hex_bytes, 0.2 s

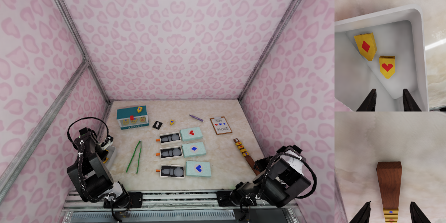R 536 834 271, -5 98 20, -96 0 -27, 52. L -397 822 316, -9 100 2, 90 9 -43, 36. Camera 893, 0 77 64, 100 0 0

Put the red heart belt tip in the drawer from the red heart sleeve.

80080080080080080071D7FF8108738047FD8089C2
